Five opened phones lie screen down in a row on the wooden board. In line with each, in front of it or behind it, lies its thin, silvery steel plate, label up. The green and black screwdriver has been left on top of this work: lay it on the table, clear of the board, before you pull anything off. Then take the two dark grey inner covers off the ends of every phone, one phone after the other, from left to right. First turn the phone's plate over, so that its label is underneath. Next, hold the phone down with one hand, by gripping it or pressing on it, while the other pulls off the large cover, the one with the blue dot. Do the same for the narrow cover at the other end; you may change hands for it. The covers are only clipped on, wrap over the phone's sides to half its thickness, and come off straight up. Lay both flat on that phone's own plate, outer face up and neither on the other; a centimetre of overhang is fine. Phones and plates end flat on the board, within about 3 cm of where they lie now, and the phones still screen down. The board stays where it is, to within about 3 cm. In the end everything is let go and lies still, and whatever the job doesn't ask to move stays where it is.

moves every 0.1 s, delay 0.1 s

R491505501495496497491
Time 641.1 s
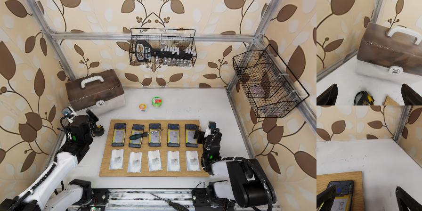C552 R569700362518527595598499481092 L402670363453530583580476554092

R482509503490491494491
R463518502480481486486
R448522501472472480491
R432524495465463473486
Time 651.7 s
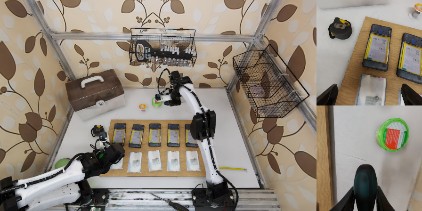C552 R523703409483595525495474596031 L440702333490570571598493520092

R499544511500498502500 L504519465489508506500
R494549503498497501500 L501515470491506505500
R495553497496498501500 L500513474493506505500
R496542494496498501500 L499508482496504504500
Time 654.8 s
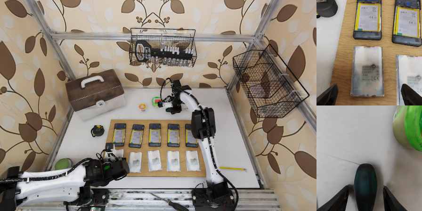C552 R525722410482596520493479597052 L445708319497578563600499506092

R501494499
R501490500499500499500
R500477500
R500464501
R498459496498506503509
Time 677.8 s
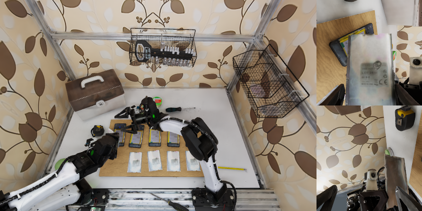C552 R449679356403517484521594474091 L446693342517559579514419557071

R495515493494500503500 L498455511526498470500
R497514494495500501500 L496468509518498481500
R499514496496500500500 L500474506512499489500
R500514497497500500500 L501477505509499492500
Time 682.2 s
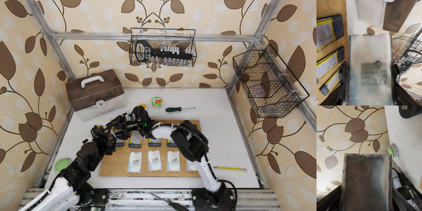C552 R437684349402513482518593467071 L443682345527528592483407533071

R500500500500500500495
R500501500500500500506
hold
hold
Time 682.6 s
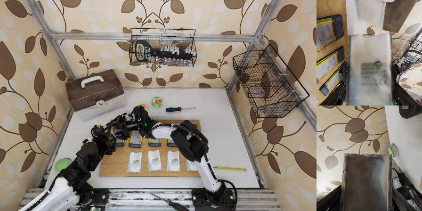C552 R437684349402513482518593467071 L443682345527528592483407533071

L500499500500501500514
L500499500500501500514
R501500500 L500499500500500500510
R501498499 L502498499
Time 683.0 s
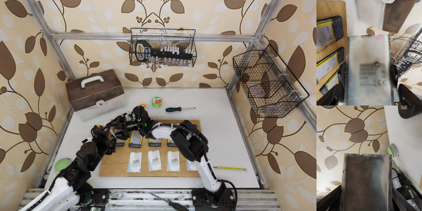C552 R437684349403513482518593467071 L443682345526528592483407533084

R506496499 L498495494
R511494498 L494493490501499500500
R511496500500501498500 L488493481
R512497502499504496500 L483495474
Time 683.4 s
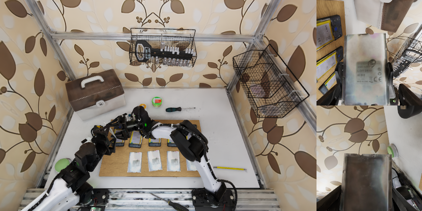C552 R438685349403513482519592466071 L442679344527525593482407531084

R510505501498509485500 L479505479494498511500
R509516498497513475500 L477518487489497521500
R512525489500516462500 L470520497485495535500
R515532480504516452500 L461512502484493543500
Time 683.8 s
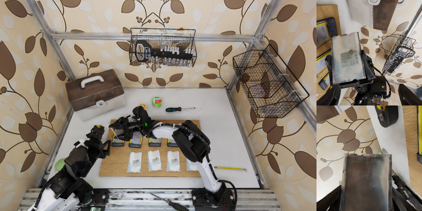C552 R440691351405529489531586459071 L438674339526525593488405529084

R519535472513512444500 L456498508482494549505
R527537471521508438500 L455489510480497552505
R535531472529502435500 L457489515475502552500
R541526473535497433500 L461492517471507551500
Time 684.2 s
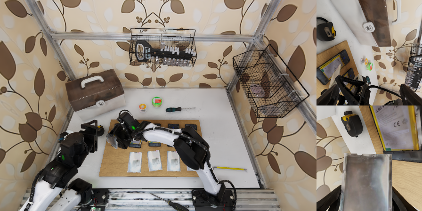C552 R439699341428570504564568464071 L425666343502544590524412542088

R542530476538491433500 L467498520467513547500
R543534477540487432500 L473502521464518543500
R537535481536486440500 L480505520463523536500
R528528486534485449500 L485506518463527531500
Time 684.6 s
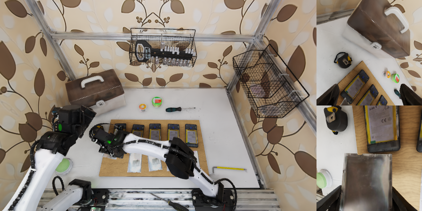C552 R439705330470591530594534491071 L414659355484564575559445559088

R518524493525489466500 L491508516465529526500
R509521499519492479500 L494507513468530522500
R509519503511496488500 L497510512472527517500
R509517507507498494500 L497512510475524513500
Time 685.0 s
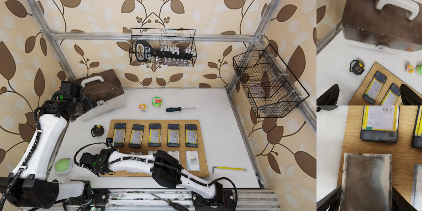C552 R440715323491588547599505509071 L411657367483579559583480552088

R511513505504499495500 L497511505482516509500
R514510503503499493500 L496508501488509506500
R511500504503500495500 L497508494492504504500
R509498504503500496500 L497507492494502502500
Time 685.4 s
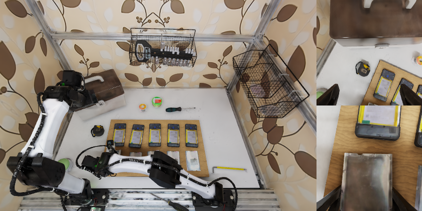C552 R441720323493587549599502510071 L410657373484584552592493539088

R509498504503500496500 L498508491494500501500
R509498504503500496500 L498509491494499501500
R510498504503500495500 L498509491494499500500
R510498504503500495500 L498508492495499500500
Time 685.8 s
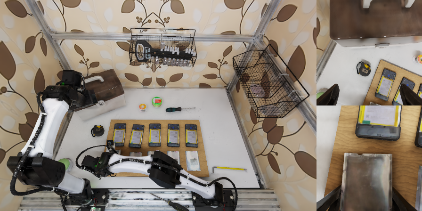C552 R441720324493587549599502510071 L410657373484584551592494538088

R509498504503500496500 L498507493495499500500
R507499503502500497500 L498506495497499500500
R506499501501500497500 L499505497
R504497501 L499503499
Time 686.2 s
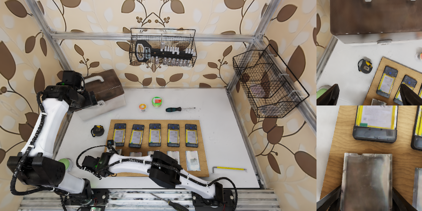C552 R442720324495586551600500510071 L410658371484586548592496539088

R502497501 L499503500
R500497500 L500503500
R500497500 L500502500
R500497500 L500503500
R500497500 L500502500
